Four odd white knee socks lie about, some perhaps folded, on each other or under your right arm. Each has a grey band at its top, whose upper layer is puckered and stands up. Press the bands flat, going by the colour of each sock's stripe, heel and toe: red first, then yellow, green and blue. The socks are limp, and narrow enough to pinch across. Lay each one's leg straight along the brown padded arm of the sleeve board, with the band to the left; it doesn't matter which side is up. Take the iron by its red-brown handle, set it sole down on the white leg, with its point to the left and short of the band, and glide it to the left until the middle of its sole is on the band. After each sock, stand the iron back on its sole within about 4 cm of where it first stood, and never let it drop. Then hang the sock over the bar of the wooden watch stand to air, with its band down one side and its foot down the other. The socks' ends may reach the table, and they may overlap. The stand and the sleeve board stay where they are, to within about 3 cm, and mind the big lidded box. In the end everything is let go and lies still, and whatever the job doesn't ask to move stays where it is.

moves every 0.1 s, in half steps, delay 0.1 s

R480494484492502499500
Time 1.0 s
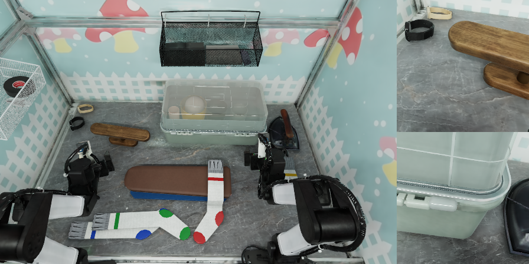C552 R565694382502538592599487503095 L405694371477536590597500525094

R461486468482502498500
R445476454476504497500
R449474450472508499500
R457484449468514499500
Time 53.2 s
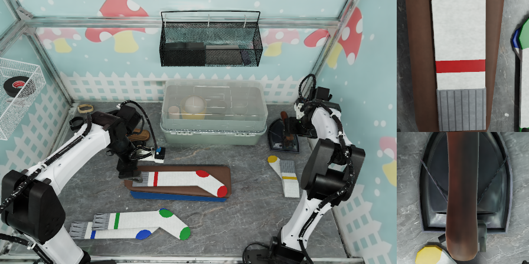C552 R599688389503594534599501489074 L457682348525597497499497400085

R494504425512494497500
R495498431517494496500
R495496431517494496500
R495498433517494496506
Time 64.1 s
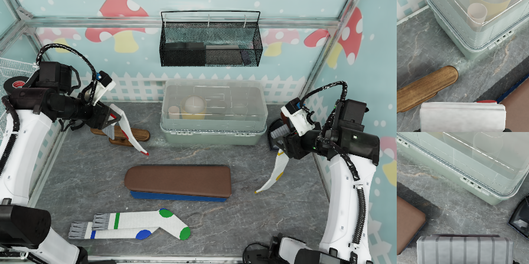C552 R564640355463569562585497553057 L437638375544573552579495439055

R416496475493458509490 L441468568517464496490
R406516478491454507490 L430472577519460496490
R406530480491456505490 L423470582519458496490
R411542485492460503490 L428468587520458498490
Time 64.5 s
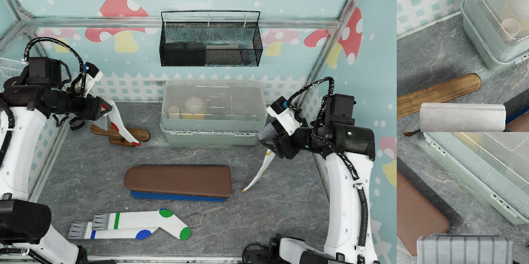C552 R552637352450567554572498570057 L428636383537570561588496453055

R417556489490462501490 L434466594522460498490
R422560494490466499490 L445472599522464500490
R424558498492468497490 L455478604522468500490
R425562504492470495490 L464482609522472500490
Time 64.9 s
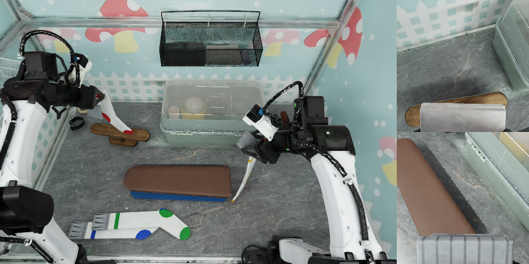C552 R536643349438568539553500585057 L419636396525566571595497469055

R429564507493472493490 L472484610522476500490
R431568509491476491490 L478484610522478500490
R433570509491478489490 L485484607522480500490
R431570509491480487490 L483494603520482500490
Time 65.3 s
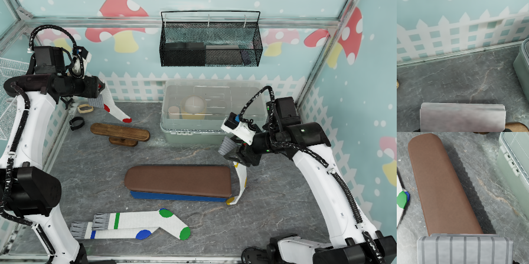C552 R525649348434570528539500592057 L415638409519563575597497478055

R431570509493480487490 L484506597518482502490
R433570509494480485490 L483526581512486501490
R433572509494482485490 L483540569508488503490
R433572509494482485490 L480548552506492503490
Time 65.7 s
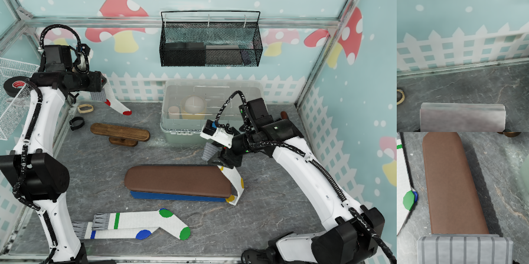C552 R511658348435574516524500597057 L411646422514562577599497484055

R431570509496480485490 L477554546504494504490
R433566509496482485490 L476564534502496504490
R430562511497482486490 L471576527497496506490
R428556511501484486490 L468578503495496506490
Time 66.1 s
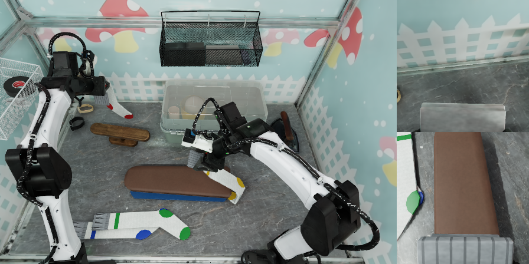C552 R501667348437578507514503599057 L410655425514564575599497485055

R428554511501486488490 L467568485495498508490
R428558511501492488490 L474548461497500508490
R430558513501496488490 L476522441497500510490
R428560513501500486490 L476490437505500511490
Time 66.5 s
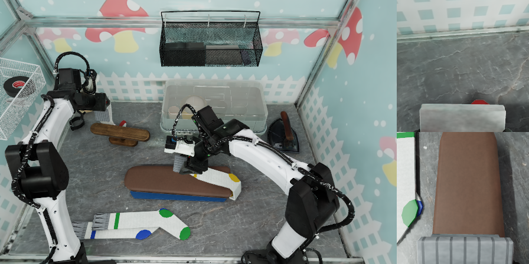C552 R489674348441581502505502600057 L407674419513573567599494487055

R426558512501502486490 L476476439509500509490
R426558512499504488490 L478482439507500509490
R426558512499506488490 L480494440505502509490
R428562513499506488490 L482506440503502508490
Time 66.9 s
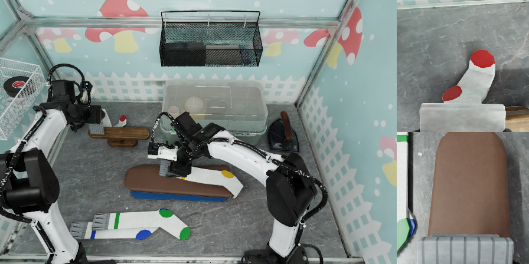C552 R475683349445584501503501600057 L403677404511577563599495488055

R428564511499506486490 L482510438501502508490
R431566509499506486490 L485520452503504508490
R435562509499506488490 L487524468507504507490
R455550507499506490490 L489516487509504507490
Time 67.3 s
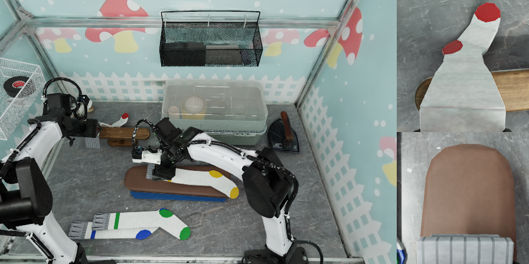C552 R463690350449586501503501600057 L401685393511580558599495488055

R463544508499506490490 L492514501511504507490
R469540507499506490490 L495504514514504505490
R467540505499504492490 L496504518514504505490
R478542498497504490490 L494500515512504505490
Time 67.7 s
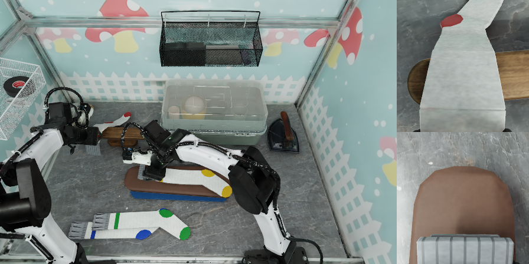C552 R457692351449586503504499600057 L401690391511581558599496487055

R486542497495502489490 L494504515512504505490
R488536499497502492490 L495508514510504505490
R490534499497502492490 L495512514508502505490
R492536495497502492490 L497514514506502505490
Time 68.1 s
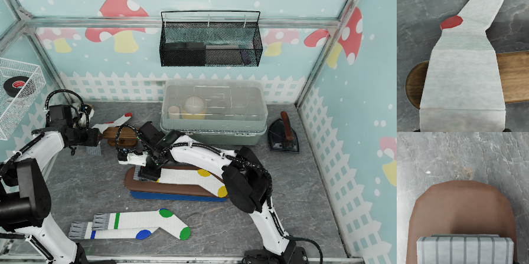C552 R454694352450586503504499600057 L401691392512579560599497485055

R490538495497502492490 L497516514506502505490
R490538495497502490490 L497522512
R492536497497502492528 L497518510504502502514
R496532496497502492528 L497512510504502502514
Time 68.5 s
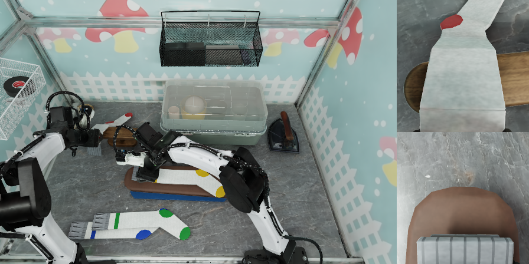C552 R452695351450586503504499600058 L401693392511579561599497485055

R504532496495502491525 L497508512504502502513
R504532496497502492500 L497506510
R504532496497502492500 L495508508
R504532496497502490500 L495508508
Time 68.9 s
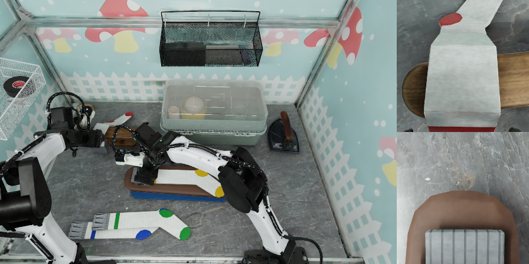C552 R451695351450586503505499600084 L401693393512578562599497485067

R504530496497502492500 L495508506
R504522496497502494500 L498506504
R504510496
R504502496
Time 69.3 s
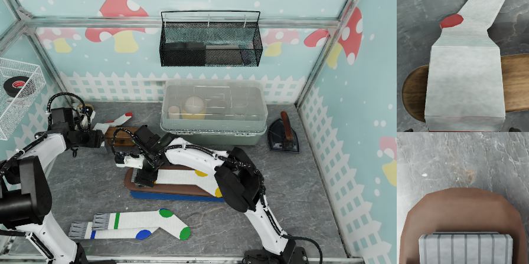C552 R451699351452588502505500600084 L401694393512578562599498484067

R504502496
R502502496
hold
hold
